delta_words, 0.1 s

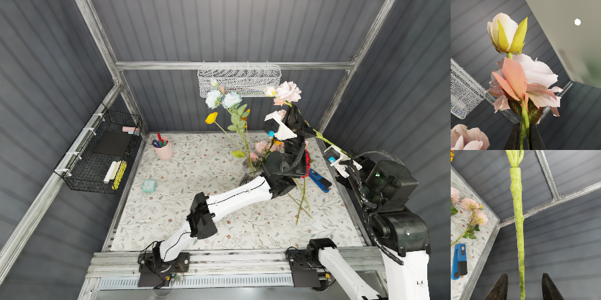R 386 460 348, 19 24 95, 49 -86 12, 33. L 199 347 438, 3 -46 89, 58 -71 -39, 7. Camera 894, 0 78 63, 100 0 0

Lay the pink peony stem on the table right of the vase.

R left 12 away 22 tipaway 1 ccw 5 close 1 L right 0 close 6
